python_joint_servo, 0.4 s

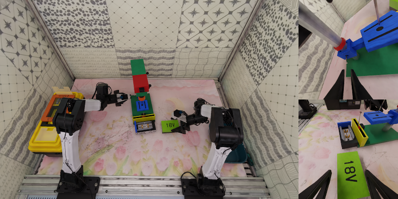R joints -3 110 61 -42 -56 -92, 319 -181 61, 3 83 -56, 100 -4 -1, 79. L joints -9 126 74 19 48 68, 504 100 84, 45 -82 -35, -77 -16 -62, 16. Camera -120 -50 883, 60 2 -80, 2 -100 0
right.servo_j([-0.060, 1.923, 1.061, -0.734, -0.977, -1.607])
right.gripper.move(0.079)
left.servo_j([-0.158, 2.207, 1.292, 0.340, 0.832, 1.181])
left.gripper.move(0.016)

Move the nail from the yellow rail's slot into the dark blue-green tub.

right.servo_j([0.063, 1.746, 0.808, -0.133, -0.955, -1.028])
right.gripper.move(0.067)
left.servo_j([-0.161, 2.206, 1.301, 0.349, 0.861, 1.197])
